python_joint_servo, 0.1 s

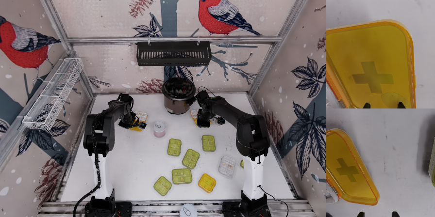R joints 19 122 98 -55 2 117, 435 -159 60, 20 4 -98, -97 15 -19, 24. L joints -4 124 91 -44 3 108, 461 264 19, 23 -3 -97, -89 39 -22, 24. Camera -133 59 872, 65 0 -76, 0 -100 -1
right.servo_j([0.338, 2.128, 1.714, -0.959, 0.038, 2.044])
right.gripper.move(0.024)
left.servo_j([-0.078, 2.170, 1.589, -0.764, 0.044, 1.893])
left.gripper.move(0.024)

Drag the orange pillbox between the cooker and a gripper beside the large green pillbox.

left.servo_j([-0.095, 2.074, 1.440, -0.716, 0.039, 1.875])
